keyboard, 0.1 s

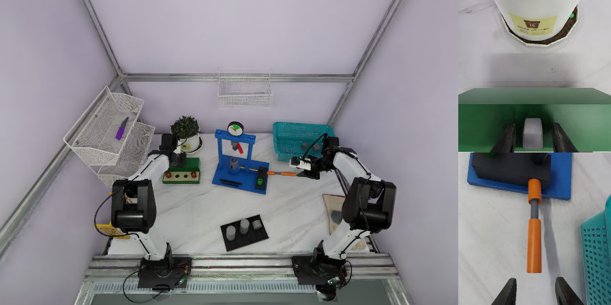R 341 754 500, -44 85 29, 15 -25 96, 38. L -246 757 564, 0 83 55, 100 0 0, 33. Camera 869, 0 77 63, 100 0 0

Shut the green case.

L> a1 f1 s2
